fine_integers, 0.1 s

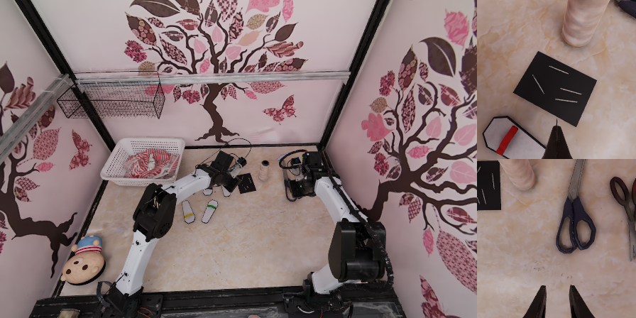R 356 -302 138, 41 7 -91, 18 -98 1, 26. L 460 -61 60, 36 -47 -81, -78 -63 1, 0. Camera -128 -49 894, 66 -3 -75, -4 -100 0
35613,-30219,13779,-30232,-2838,-6588,2553,45980,-6137,5963,24767,-11823,8024,0

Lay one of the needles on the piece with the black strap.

35671,-30218,13747,-30221,-2845,-6589,2624,47724,-2031,8976,26315,-8516,9605,0
